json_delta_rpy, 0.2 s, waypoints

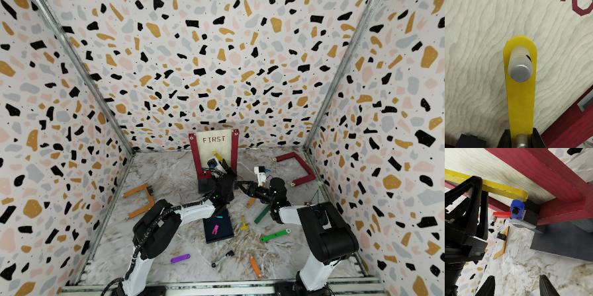R 397 -104 145, 56 82 -15, 36 -41 -84, 39. L 479 -24 208, 100 8 -3, 8 -86 50, 16. Camera -43 -27 865, 68 0 -73, -2 -100 -2

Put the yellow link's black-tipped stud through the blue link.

{"right": {"position": {"x": 0.4, "y": 0.1, "z": 0.4}, "rotation": {"roll": -0.2, "pitch": -0.2, "yaw": -0.3}}, "left": {"position": {"x": -5.2, "y": -0.9, "z": 0.0}, "rotation": {"roll": -0.1, "pitch": -0.4, "yaw": -1.0}, "grip": 0.01}}
